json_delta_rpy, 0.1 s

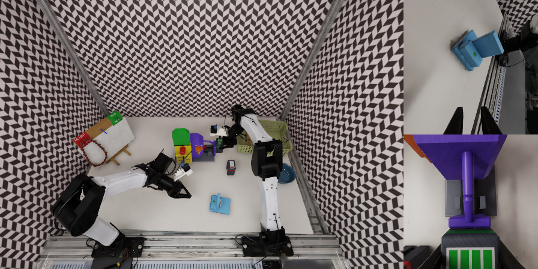R 464 -144 95, -1 52 -86, 100 1 0, 54. L 185 23 92, -25 -79 -57, -61 -33 72, 20. Camera -111 -40 878, 63 0 -78, -1 -100 0

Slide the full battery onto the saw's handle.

{"right": {"position": {"x": 0.0, "y": 0.0, "z": -2.1}, "grip": 0.52}}
